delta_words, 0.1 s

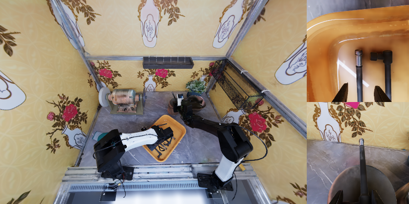R 192 638 530, -18 35 92, 98 -2 20, 36. L -6 740 232, -17 97 18, 70 -1 71, 32. Camera 796, 0 77 64, 100 0 0

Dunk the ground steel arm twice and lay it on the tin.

R left 1 down 12 away 6 tipaway 1 tipleft 2 close 36 L right 1 down 21 away 3 tipaway 0
